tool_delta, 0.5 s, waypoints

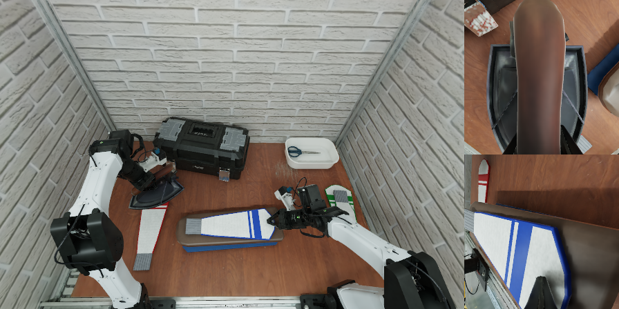R 159 768 307, -71 68 17, 70 67 24, 0. L -282 685 409, 24 96 15, 75 -9 -66, 27. Camera 864, 2 78 63, 100 -2 0

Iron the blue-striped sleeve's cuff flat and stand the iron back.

R492510504495497503500 L581642469484514563473
